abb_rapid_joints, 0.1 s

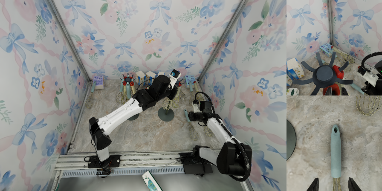R joints -8 66 38 -31 -5 -6, 276 -332 101, 51 1 -86, -1 -100 -1, 39. L joints -57 101 110 -25 -8 -3, 312 -132 412, 62 -73 -29, -76 -65 1, 14. Camera -130 79 913, 60 -5 -80, -4 -100 3
T_ROB_R: MoveAbsJ [-8.0,65.9,37.9,-31.5,-4.7,-6.4], vmax, fine, tool0;
T_ROB_R: g_MoveTo 38.8;
T_ROB_L: MoveAbsJ [-56.6,101.4,110.3,-25.4,-7.9,-2.7], vmax, fine, tool0;
T_ROB_L: g_MoveTo 14.2;

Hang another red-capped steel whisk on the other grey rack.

T_ROB_R: MoveAbsJ [-7.7,66.6,38.0,-31.5,-4.2,-6.4], vmax, fine, tool0;
T_ROB_R: g_MoveTo 39.6;
T_ROB_L: MoveAbsJ [-56.5,101.0,110.1,-25.5,-7.6,-2.3], vmax, fine, tool0;
T_ROB_L: g_MoveTo 13.4;
